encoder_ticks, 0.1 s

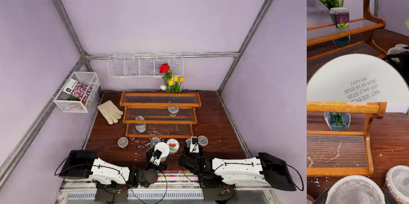R joints 74 62 17 -17 66 57, 196 -172 94, 93 -6 -36, -5 -100 4, 65. L joints -94 71 18 33 -63 -15, 126 19 157, 84 -51 -17, -52 -85 -4, 82. Camera -123 59 891, 64 1 -77, 0 -100 -1
2894,2750,2243,1856,2798,2692,65,981,2851,2255,2418,1337,1879,82

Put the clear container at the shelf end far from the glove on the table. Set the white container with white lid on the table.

2907,2816,2205,1944,2838,2742,54,952,2987,2207,2590,1287,1841,72
